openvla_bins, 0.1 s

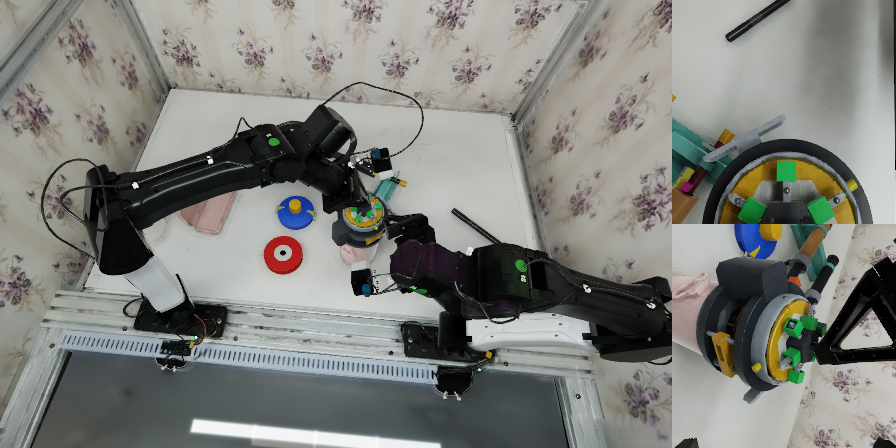R 102 28 646, -37 -36 86, -23 -86 -46, 76. L 56 -49 724, 67 33 66, 7 86 -50, 10. Camera 839, 2 -50 -87

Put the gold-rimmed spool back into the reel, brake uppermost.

128 128 128 128 128 128 232 128 129 130 128 128 128 0
